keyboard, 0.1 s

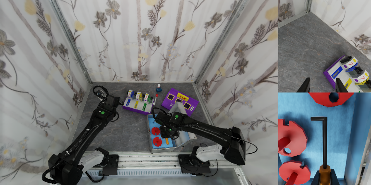R 187 767 259, -1 100 5, 100 1 7, 15. L -194 631 442, -27 53 80, 78 -36 51, 37. Camera 901, 1 77 63, 100 -1 0

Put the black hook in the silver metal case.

R> x15
